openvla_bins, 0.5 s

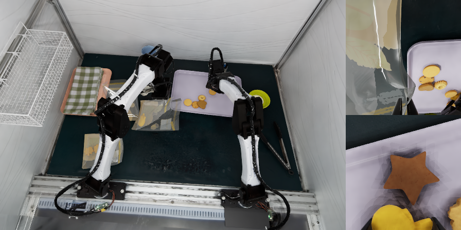R 241 -157 1153, 19 -3 98, 92 36 -17, 54. L -30 -78 971, 25 47 85, 18 -88 43, 5. Camera 961, 2 -47 -88

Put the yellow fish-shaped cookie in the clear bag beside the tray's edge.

128 122 117 127 128 128 140 129 128 128 128 128 128 0
